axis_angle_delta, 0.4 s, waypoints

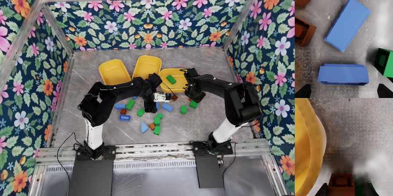R 300 -254 36, 20 -17 -96, -69 -72 -2, 45. L 257 -10 46, 2 -29 -96, -100 3 -3, 87. Camera -156 36 896, 48 -1 -88, -4 -100 -1

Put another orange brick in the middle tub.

right position: 0.4 0.1 -0.5; rotation: 0.39 0.65 -0.65 0.5; gripper: 4.5
left position: 0.2 -0.1 -1.5; rotation: 0.55 0.78 -0.30 1.3; gripper: 8.8
